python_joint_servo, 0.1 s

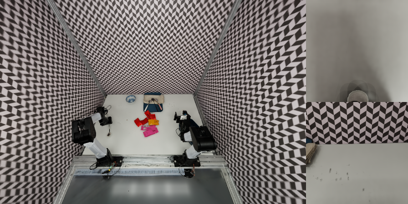R joints 2 91 12 72 5 1, 372 -306 132, 99 -5 -13, -5 -100 1, 91. L joints 18 102 57 -29 0 2, 338 411 15, 24 7 -97, 27 -96 0, 50. Camera -112 -53 899, 63 1 -78, 0 -100 -1
right.servo_j([0.031, 1.586, 0.213, 1.262, 0.084, 0.014])
right.gripper.move(0.091)
left.servo_j([0.312, 1.785, 0.996, -0.508, 0.002, 0.027])
left.gripper.move(0.050)

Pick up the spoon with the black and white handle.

right.gripper.move(0.052)
left.gripper.move(0.010)
